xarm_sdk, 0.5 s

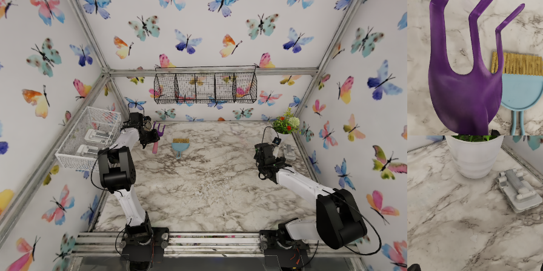R 350 -290 147, 73 -43 -53, -51 -86 1, 90. L 470 327 126, 51 -25 -82, 3 -95 31, 17. Camera -148 28 881, 65 3 -76, 3 -100 -2
right.set_servo_cartesian([350.5, -290.3, 147.0, 178.6, -57.7, -29.3])
right.set_gripper_position(822)
left.set_servo_cartesian([470.1, 326.8, 126.2, 159.2, -28.8, 12.1])
left.set_gripper_position(156)

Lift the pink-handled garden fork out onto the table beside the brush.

right.set_servo_cartesian([350.4, -290.4, 147.1, 178.6, -57.7, -29.3])
right.set_gripper_position(825)
left.set_servo_cartesian([488.9, 331.3, 57.4, 157.1, -26.4, 11.8])
left.set_gripper_position(0)
